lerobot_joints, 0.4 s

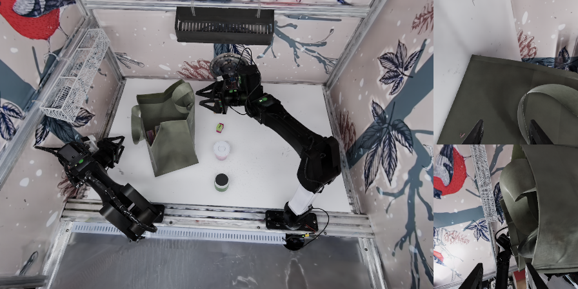R joints 33 98 86 -7 -47 82, 340 64 329, 12 97 -21, -14 -20 -97, 45. L joints 55 52 33 -38 61 -28, 229 381 171, 86 -29 -43, 36 -27 89, 47. Camera -190 -19 944, 49 3 -87, 5 -100 0
{"right_j1.pos": 33.3, "right_j2.pos": 98.1, "right_j3.pos": 85.8, "right_j4.pos": -6.5, "right_j5.pos": -47.4, "right_j6.pos": 82.1, "right_grip.pos": 47, "left_j1.pos": 55.4, "left_j2.pos": 52.4, "left_j3.pos": 32.6, "left_j4.pos": -37.5, "left_j5.pos": 61.5, "left_j6.pos": -28.1, "left_grip.pos": 50}

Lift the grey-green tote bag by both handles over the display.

{"right_j1.pos": 32.6, "right_j2.pos": 96.7, "right_j3.pos": 86.9, "right_j4.pos": -3.7, "right_j5.pos": -44.8, "right_j6.pos": 81.1, "right_grip.pos": 47, "left_j1.pos": 55.2, "left_j2.pos": 52.8, "left_j3.pos": 33.3, "left_j4.pos": -41.0, "left_j5.pos": 67.4, "left_j6.pos": -23.1, "left_grip.pos": 50}
